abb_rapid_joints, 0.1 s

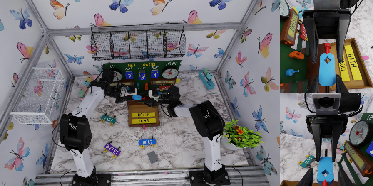R joints 24 123 67 61 -62 -13, 397 33 192, 8 100 4, 96 -9 28, 43. L joints -14 111 95 -49 48 78, 401 79 196, 9 -79 -61, -96 10 -27, 26. Camera -89 36 945, 57 0 -82, -3 -100 -2
T_ROB_R: MoveAbsJ [24.0,123.3,66.7,60.9,-62.1,-12.5], vmax, fine, tool0;
T_ROB_R: g_MoveTo 43.1;
T_ROB_L: MoveAbsJ [-13.9,111.2,95.4,-49.0,48.0,77.6], vmax, fine, tool0;
T_ROB_L: g_MoveTo 25.5;

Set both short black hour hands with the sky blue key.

T_ROB_R: MoveAbsJ [24.6,123.3,66.8,59.8,-61.0,-12.4], vmax, fine, tool0;
T_ROB_R: g_MoveTo 44.4;
T_ROB_L: g_MoveTo 14.0;
